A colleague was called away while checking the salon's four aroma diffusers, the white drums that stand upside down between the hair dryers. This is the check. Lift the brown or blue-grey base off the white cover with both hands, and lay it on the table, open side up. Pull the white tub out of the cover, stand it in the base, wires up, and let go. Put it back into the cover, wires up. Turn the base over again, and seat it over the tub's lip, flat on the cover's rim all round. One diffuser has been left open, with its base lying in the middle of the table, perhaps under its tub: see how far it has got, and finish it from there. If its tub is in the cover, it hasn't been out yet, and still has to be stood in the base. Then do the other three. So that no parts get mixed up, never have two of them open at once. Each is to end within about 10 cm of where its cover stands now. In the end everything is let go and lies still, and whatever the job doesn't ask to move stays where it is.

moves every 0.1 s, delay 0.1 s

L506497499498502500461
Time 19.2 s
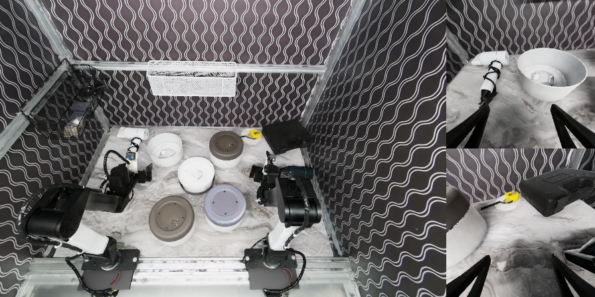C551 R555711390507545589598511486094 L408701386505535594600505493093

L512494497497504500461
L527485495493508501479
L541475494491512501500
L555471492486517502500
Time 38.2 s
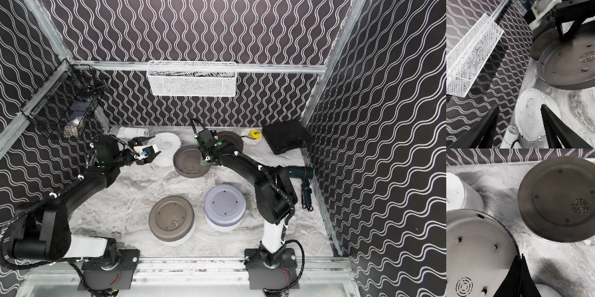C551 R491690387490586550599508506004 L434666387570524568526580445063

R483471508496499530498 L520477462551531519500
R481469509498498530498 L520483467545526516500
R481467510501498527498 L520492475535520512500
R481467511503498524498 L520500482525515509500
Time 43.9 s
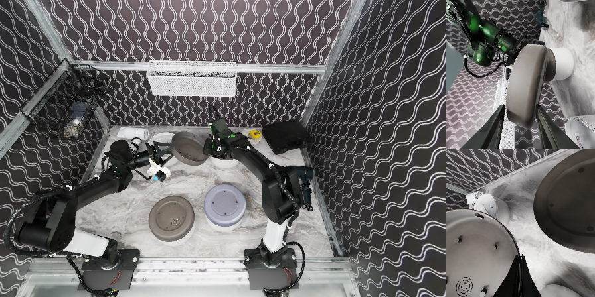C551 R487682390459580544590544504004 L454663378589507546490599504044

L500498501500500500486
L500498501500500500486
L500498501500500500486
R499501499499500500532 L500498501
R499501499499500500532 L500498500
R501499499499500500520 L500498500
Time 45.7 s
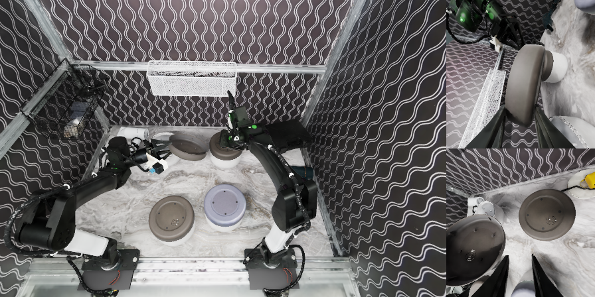C551 R506665389465580550593535510035 L450663382586511549504596472041

R563502472501495475500 L473505514439484471490
R559503472500496477500 L472508514435482467490
R556503473499496478500 L471511515432480464490
R546505475498497481500 L470516516429478461490
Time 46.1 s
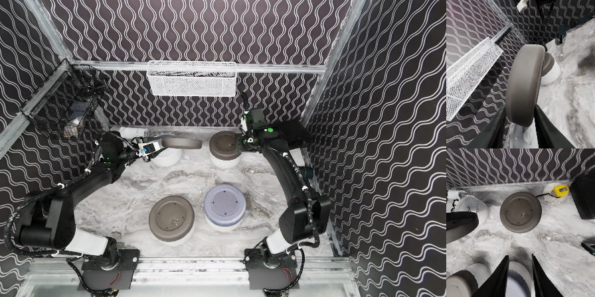C551 R523663384479582553598517514035 L442663388581517556534563431041

R538505478497497483500 L469520517428477459490
R525507482496498488500 L469525518428475458490
R517508485496498491500 L470527516428474457490
R512508487496499493500 L472527515431473457490
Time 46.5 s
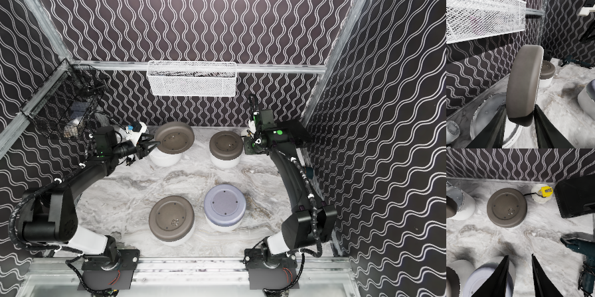C551 R532662381487584553599505516035 L432666394575526561564494424040

R510507489497500495500 L472526514434473457490
R510506489497500495500 L474526513439473459490
R509506490497501496500 L475526512443474460490
R508505491498501497500 L479527510450476464490
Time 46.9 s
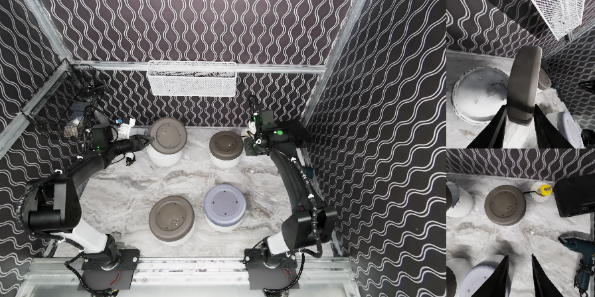C551 R533663380489585552599503517035 L423673400570535562565431467039

R505503494 L481527509455477467490
R503502497 L485526507463481473490
L487524506470484477490
L491520503479489483490
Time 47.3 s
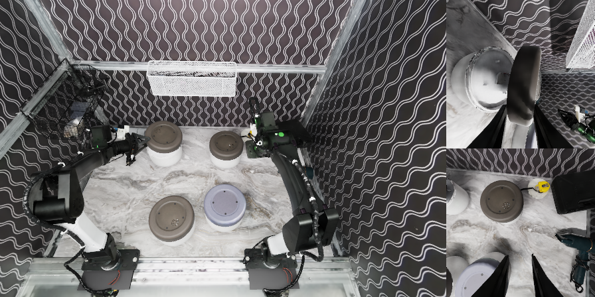C551 R535663378491586551599501516035 L417681403567541562543411514039

L494517501486493488490
L497512500493496493490
L498509500496498496490
L499507499498499498490
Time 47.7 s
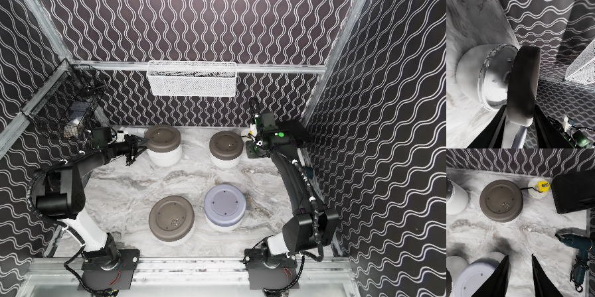C551 R535664377491586551599501516035 L415685404566543561531410530039

L499508498
L499508498
L499507498
L500507498
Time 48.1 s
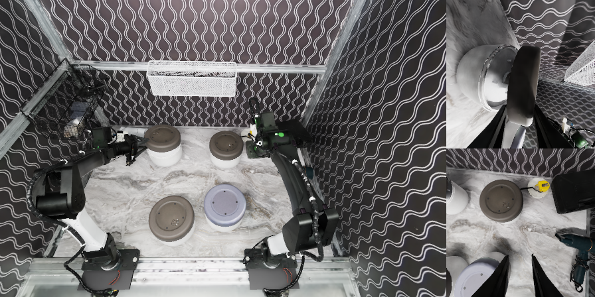C551 R535664377491586551599501516035 L415685404566543562531410531039

L500507498
L500506497
L500504497
L500501498
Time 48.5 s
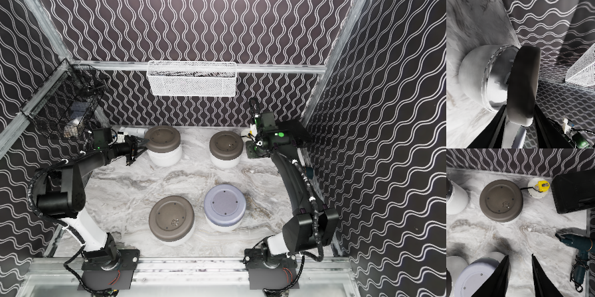C551 R535664377491586551599501516035 L415687404566544562530410532039

hold
L502499499
L502499499
hold
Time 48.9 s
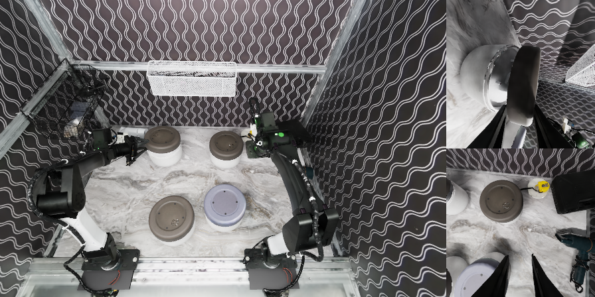C551 R535664378491586551599501516035 L415687404566543562530410532039

hold
hold
hold
L500502500501500499490
L500503501502500499490
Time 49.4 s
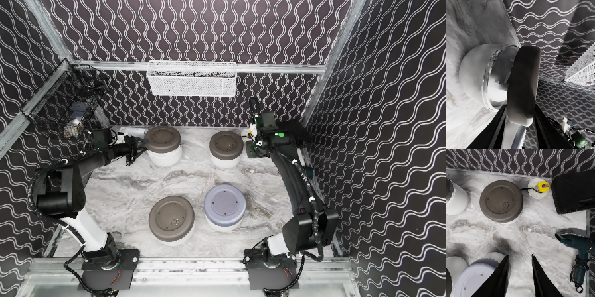C551 R535664378491585551599501516035 L415687404566543561530410531039

L500505502503499498490
L500506504504498497490
L499504504504498498490
L499502505504499498490
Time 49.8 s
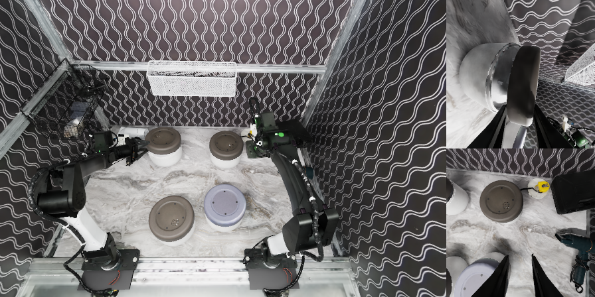C551 R535664378491585551599501516035 L415690403567541562527409530039

L499500506504499499490
L499499505503499499490
L499501503
L499501502
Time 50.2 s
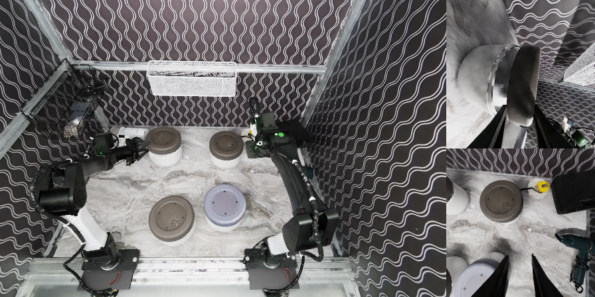C551 R535664378491585551599501516035 L415690404567538564526408528039

L499500502
hold
hold
hold
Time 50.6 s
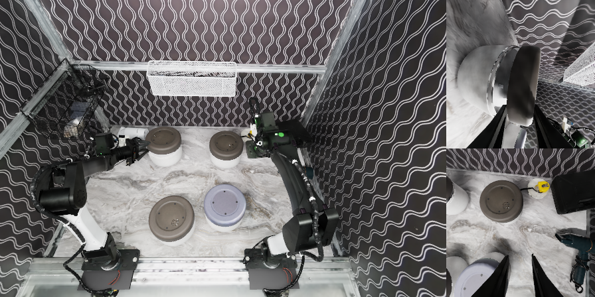C551 R535664378491585551599501516035 L415690405567538564526408528039

hold
L499502500499500501490
L498504500
L497506499498499502490
L497508498497499503490
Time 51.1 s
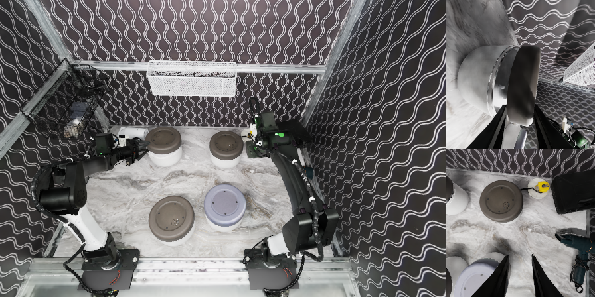C551 R535664378491585551599501516035 L415691405567538564526408528039

L497507498497499504490
L497507498497499504490
L496505499498499504490
L495503499499499503490
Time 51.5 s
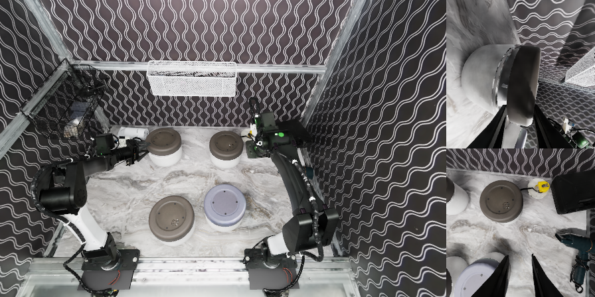C551 R535664378491585551599501516035 L415692404567540563526408530039

L494502499499499503490
L492502498
L492502497
L493502496
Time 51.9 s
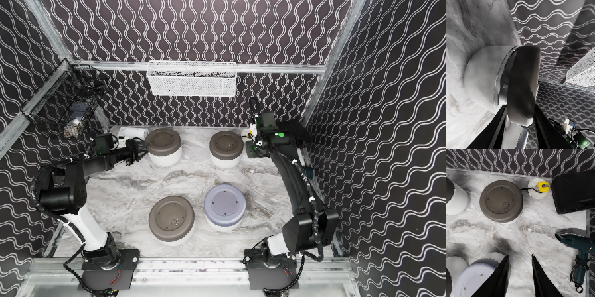C551 R535664378491585551599501516035 L414692404566540563527408530039

L495502496
L496502497
L497502497
L497502497
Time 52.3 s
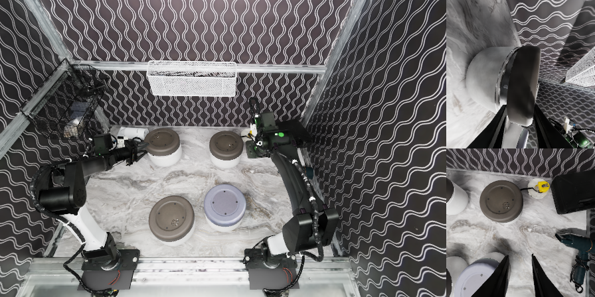C551 R535664378491585551599501516035 L413692404566540564527408529039

L497502497
L498502497
L498502498
L499502498
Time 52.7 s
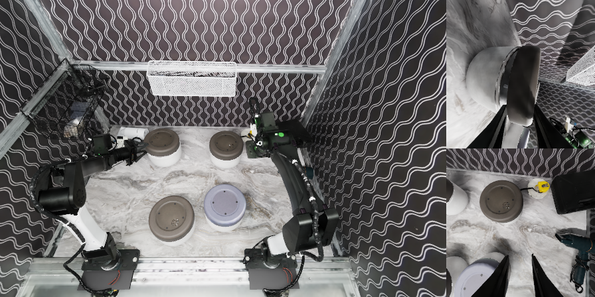C551 R535664378491585551599501516035 L413692403566540563528408529039

L499502499
L499503500
L499503500
L499503500
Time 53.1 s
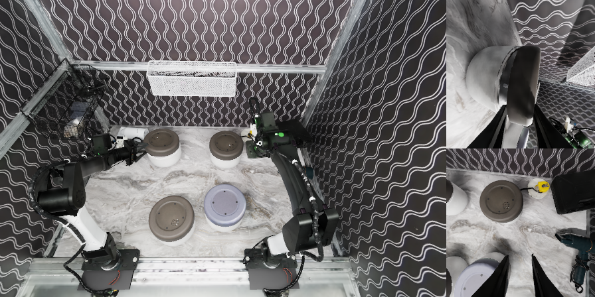C551 R535664378491585551599501516035 L413692403566541563528409530039

L499503500
L499503500
L499503500
L499502500
L499501500
L498500499500500500490
L498499499
L498499499500500500514
L498499499
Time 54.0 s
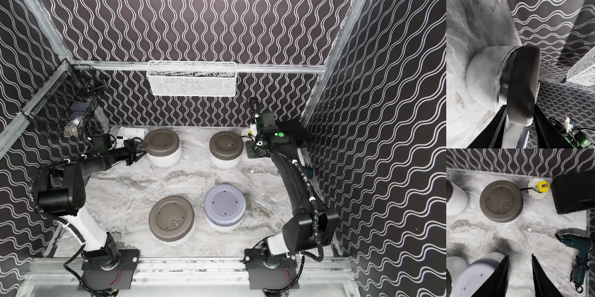C551 R535664378491585551599501516035 L412692403565542563529409531041

L499498499
L501494501505502499491
L502493502506503499495
L502495502506503499500
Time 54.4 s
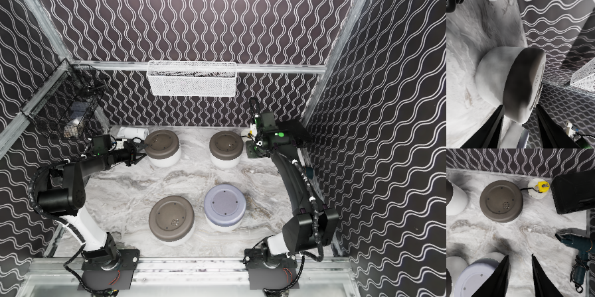C551 R535664378491585551599501516035 L411695402564545562528411536046

L502496501506503499506
L503497501506503499500
L501498499506504499500
L500498498506504499500
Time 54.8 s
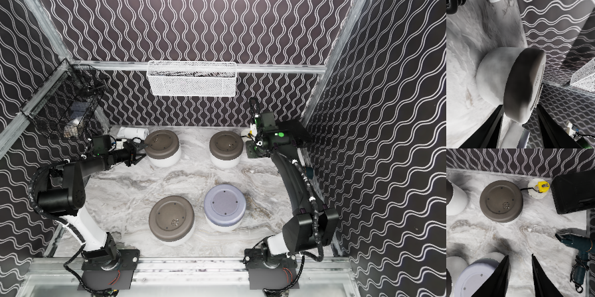C551 R535664378491585551599501516035 L411695402563545563529411536049

L497497495506504499500
L497497493506505499500
L499495493506505499500
L501494493506506499500
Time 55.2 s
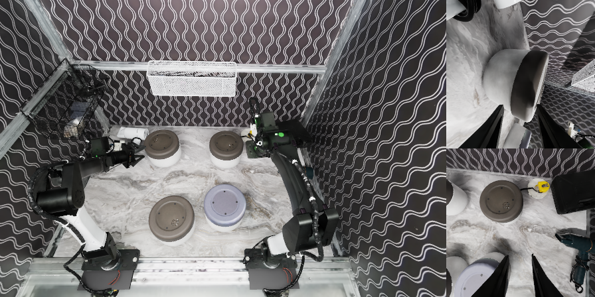C551 R535664378491585551599501516035 L408696401562546563529411536049

L502493492506506498500
L501493491506506498500
L501492492506505498500
L502490493506505498500
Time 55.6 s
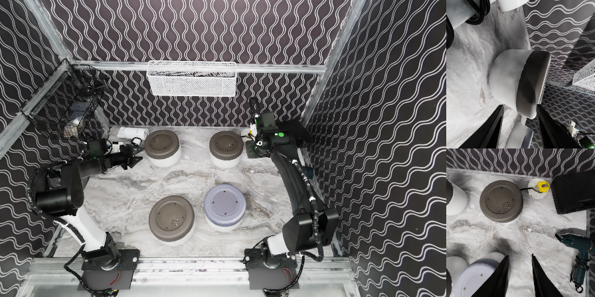C551 R535664378491585551599501516035 L406698399563546563530411535049

L503489493506506498500
L504488495506506498500
L505488496506505498500
L506488497506505498500
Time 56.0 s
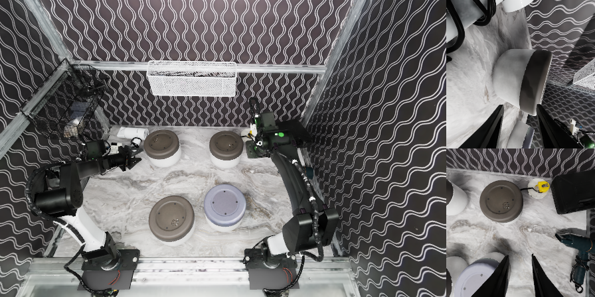C551 R535664378491585551599501516035 L406698398563546562530411535049

L506488498506505498500
L506488498506505498500
L506488498506504498500
L505489499505504498500
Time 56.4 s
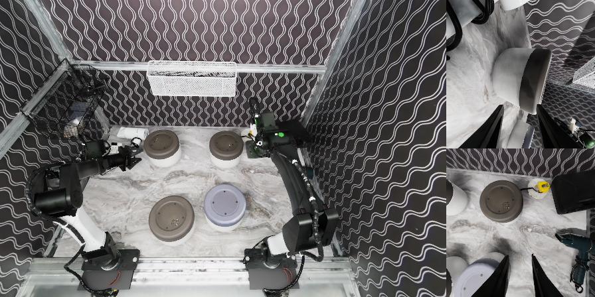C551 R535664378491585551599501516035 L406698397564545562531411534049

L503491500504503499500
L502495501503502499500
L500497502
L499498502
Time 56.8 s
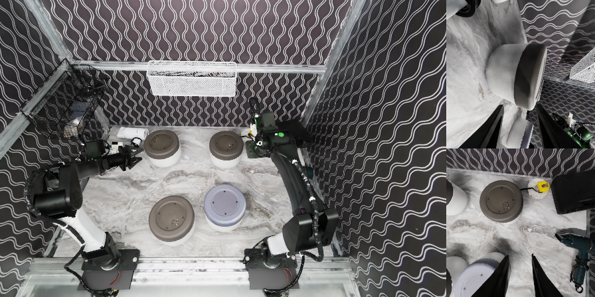C551 R535664378491585551599501516035 L407695397567542561530409530049

hold
hold
hold
hold
R496501496500498500466 L501501497499500501500
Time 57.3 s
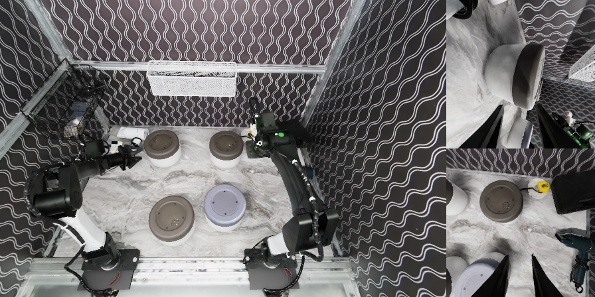C551 R535664378491585551599501516035 L407695397567541562530409529049

R493503491501497500466 L502501492499502503500
R483507481502492500488 L506502481497506505500
R474507473504489501500 L509503470495509507500
R462506464507483502500 L514504457493513509500
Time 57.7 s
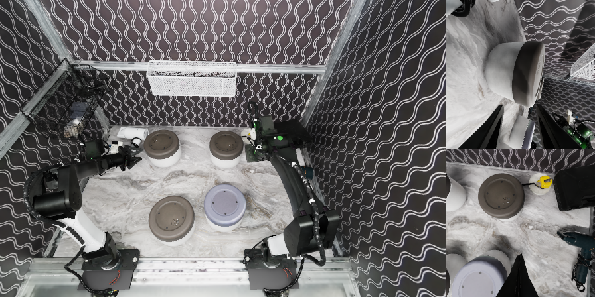C551 R533667374490587549598501519000 L408695395568543560533410527049

R457508460508480502500 L517506448492517510500
R452511454509476503500 L520508437491522509500
R449513452509473504500 L523510430490525508500
R446515449509470505500 L525509424490529505500
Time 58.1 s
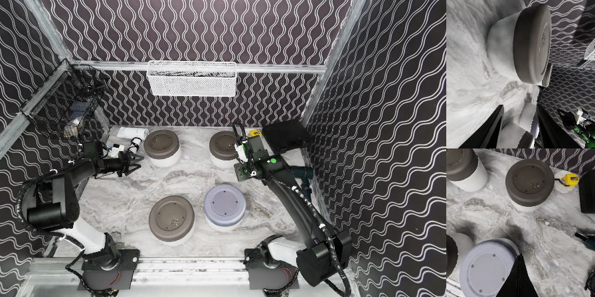C551 R520673358478584550592501540000 L412694382571552548546415524049

R443515448509468506500 L527506420490531503500
R442515448508467507500 L527503418492533499500
R442515449508467508500 L528500418493533496500
R446513452507469508500 L528497419494532492500
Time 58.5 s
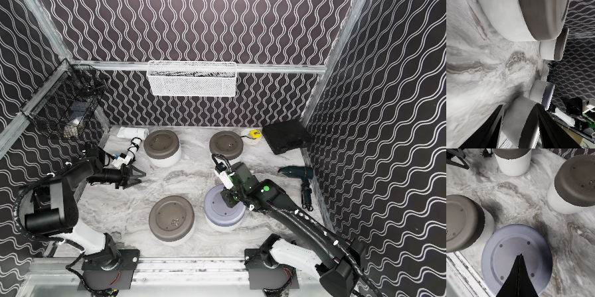C551 R504681339458580542572501570000 L417697362578558524557419514049

R448512454507470509500 L528496419494530490500
R454513461506475509500 L527496423494527488500
R458516466505478509500 L525494429494524486500
R467516477505484508500 L521492441495520487500
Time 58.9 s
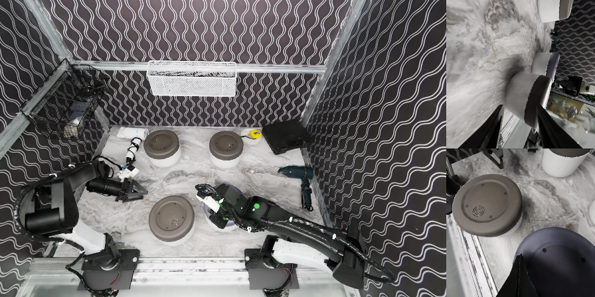C551 R490689323443577529547501588000 L424698342584554501554416498049

R473515484504488507500 L517491450494516487500
R481509492503493506500 L513491464494511490500
R485504496503496506500 L510491473492507492500
R488498498502497505500 L508492480491504493500
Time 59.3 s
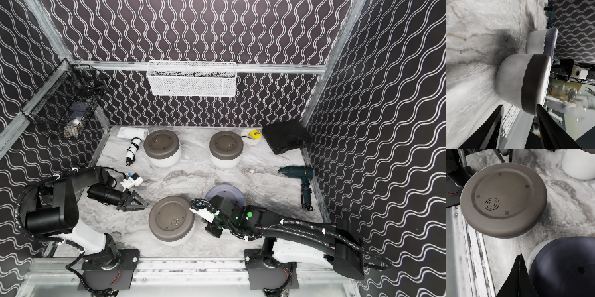C551 R485696318438575525538500593000 L427698332587548489547413487049

R491497498502497504500 L507492483490502494500
R493497498501498503500 L507493484488501495500
R494498497501498502500 L507493485488501496500
R495498497 L506493486488501496500
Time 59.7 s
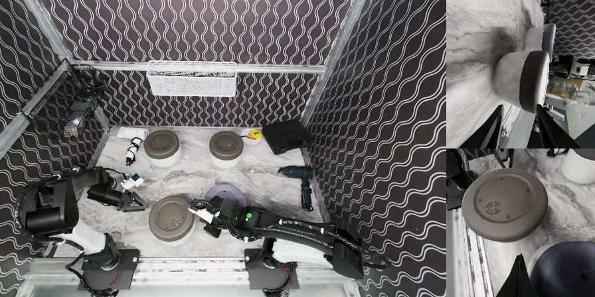C551 R483696319436573525537500593000 L427697331587547488545412484049

R496498497 L506493486488501496500
R497499498 L505494487488500496500
R498499499 L504495490491500497500
L503496493494500498500
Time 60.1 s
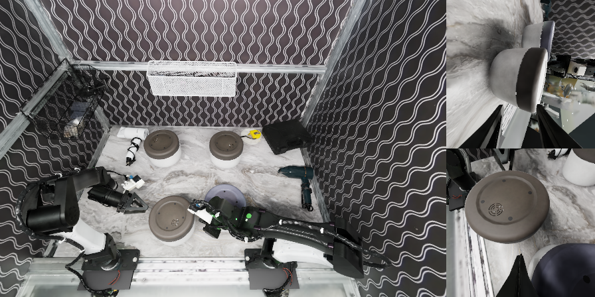C551 R482696318435572525536500593000 L429696328589543484542410491049

L501497497497500499500
L500499499
hold
hold
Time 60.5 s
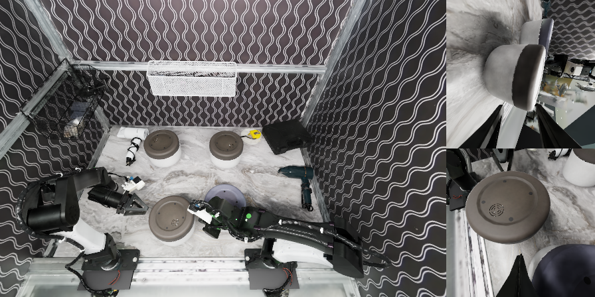C551 R482696318435572525536500593000 L429695327589542483541409493049

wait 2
R498501499 L501501500501500500510
R496503499 L503501500501500500510
R493505500 L506501499501500500506
R491506501 L508502499
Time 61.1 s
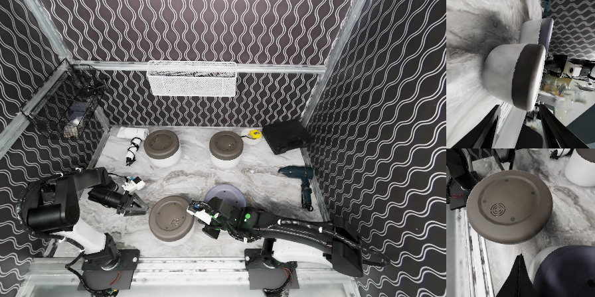C551 R481696317435572524535500594000 L430695327589541482541409494059

R493505502 L506502501
R493504502 L506501502502498501500
R493502503 L506501503503498501500
R493503503 L507501502503498501500
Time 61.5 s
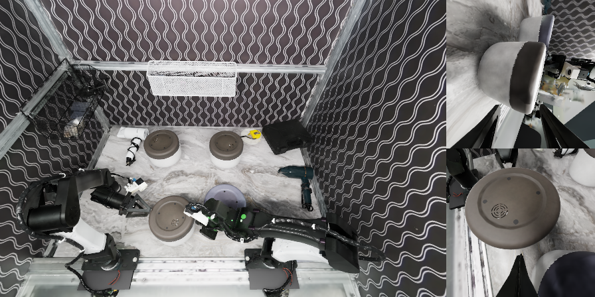C551 R479698317435572523533500594000 L432696326589540481540409495060

R493502503 L507501503503499501500
R494500504 L508501503503498501500
R495499504 L506501503503498501500
R496498505500503501500 L505500504503498501500
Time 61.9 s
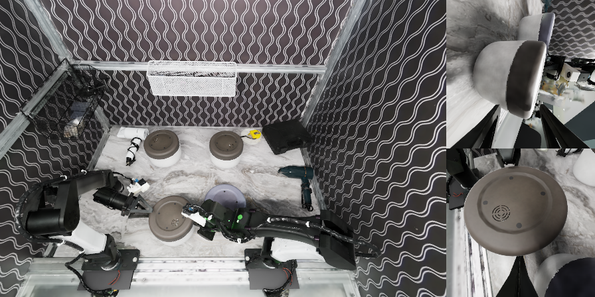C551 R477700316435573522532501595000 L434696325589541480540409495060

R497497505501503501500 L502500505503498500500
R497496505501503502500 L501500505503499500500
R498495505501503502500 L500500504503499500500
R498495505501503502500 L500500504503499501500
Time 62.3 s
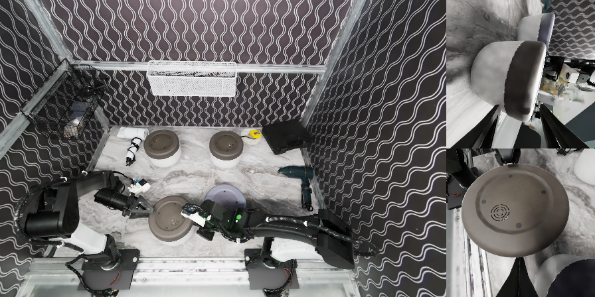C551 R477700316435573522532501595000 L435696325589540481540409495060

R498495505501503502500 L500500504503499501500
R498495504 L500500503
R498496503
R499496502
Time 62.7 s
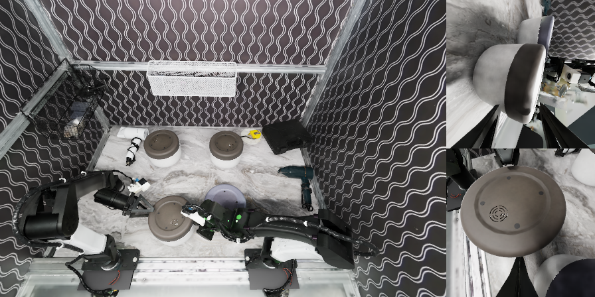C551 R476700317435572523534500594000 L435696326589542483541409493060

R499497501
R499497501
R499497500
R499497500
R499497500
R499497500
R499498500
R499498500
R499498500
R499498500
R499498500
hold
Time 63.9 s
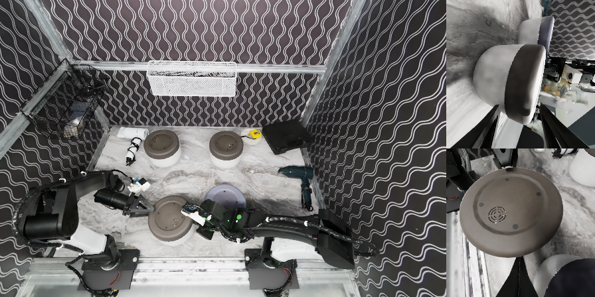C551 R476700318435572524535500594000 L435696326589542483541409493060

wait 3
R498499501
R497498502
R497498502
R499501501
